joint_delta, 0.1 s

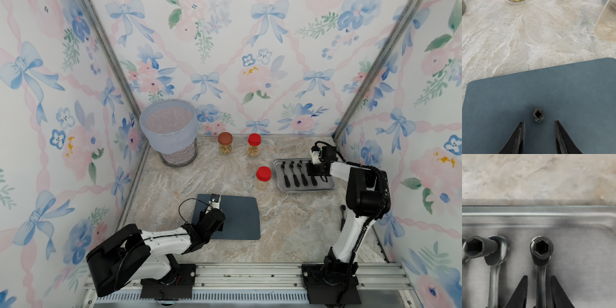R joints -8 117 72 -12 -6 -9, 482 -355 26, 54 4 -84, 6 -100 -1, 25. L joints -51 72 15 14 -29 -24, 239 132 54, 76 -20 -62, -25 -97 1, 30. Camera -117 74 901, 63 0 -78, 0 -100 1

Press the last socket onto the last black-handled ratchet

R482388438461505504501 L500500500500500501499
